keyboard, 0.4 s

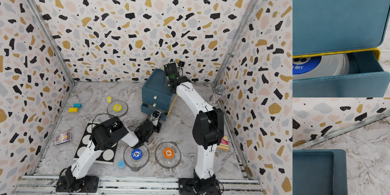R 195 630 661, 36 59 73, 90 -1 -44, 14. L 86 822 518, 54 19 82, 84 -1 -55, 0. Camera 866, 0 77 64, 100 0 0

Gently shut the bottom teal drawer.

R> a5 f2 s3 q1 x14 L> d6 r3 w21 i1 q1 l1
